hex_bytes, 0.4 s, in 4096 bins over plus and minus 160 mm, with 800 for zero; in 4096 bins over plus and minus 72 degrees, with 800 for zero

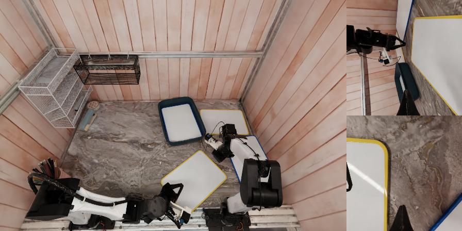R 235 839 407, -14 97 21, 75 -3 66, 0. L 28 747 217, 70 34 63, -24 94 -23, 0. Camera 881, 0 77 64, 100 0 0

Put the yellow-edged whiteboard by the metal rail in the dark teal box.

74078F88A82B696853FFF84DA2C8BC5B884C86CA6C
